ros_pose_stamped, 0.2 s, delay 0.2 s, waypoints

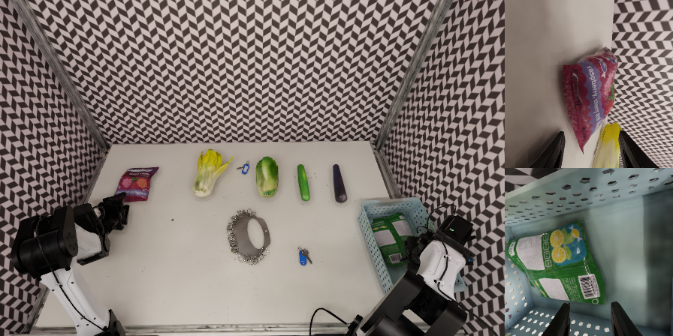R 211 -501 81, 33 -19 -92, -94 6 -35, 37. L 445 406 33, 93 -14 -34, 33 -5 94, 54. Camera -109 -48 883, 64 0 -77, -1 -100 -1
right_pose: {position: {x: 0.2107, y: -0.5005, z: 0.0809}, orientation: {x: -0.658, y: 0.727, z: -0.186, w: 0.057}}
right_gripper: {position: 0.0371}
left_pose: {position: {x: 0.4450, y: 0.4057, z: 0.0328}, orientation: {x: 0.621, y: 0.532, z: 0.376, w: 0.435}}
left_gripper: {position: 0.0536}

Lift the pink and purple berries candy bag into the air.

right_pose: {position: {x: 0.2040, y: -0.5028, z: 0.0866}, orientation: {x: -0.657, y: 0.730, z: -0.184, w: 0.039}}
right_gripper: {position: 0.0384}
left_pose: {position: {x: 0.4425, y: 0.4040, z: 0.0261}, orientation: {x: 0.623, y: 0.542, z: 0.365, w: 0.430}}
left_gripper: {position: 0.0539}
